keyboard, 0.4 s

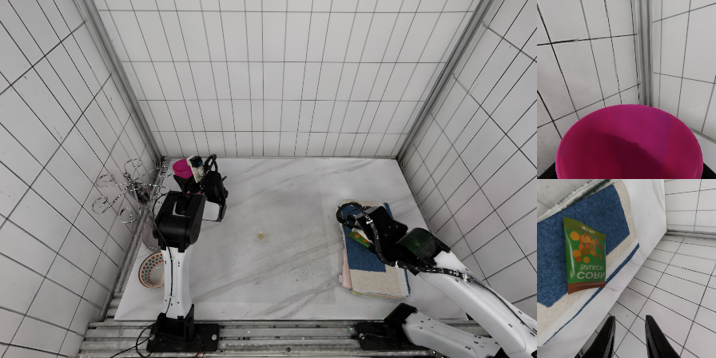R 344 660 364, 38 65 66, 32 -76 57, 27. L -312 716 642, -80 -3 60, 60 10 80, 80. Camera 879, 0 76 65, 100 0 0

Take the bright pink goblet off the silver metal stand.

L> a3 f20 w1 q1 x7
